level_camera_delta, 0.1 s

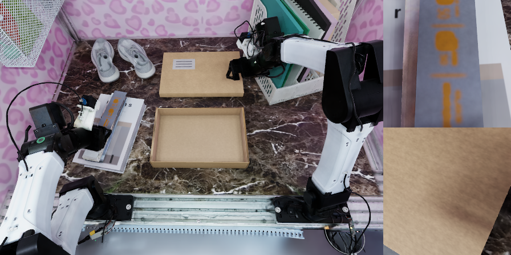R 145 632 567, -40 84 37, 89 27 36, 89. L -308 621 341, 18 76 63, 97 -2 -26, 44. Camera 713, -4 87 49, 100 4 0

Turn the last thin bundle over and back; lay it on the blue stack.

R500500500500500500501 L490503508503496504494
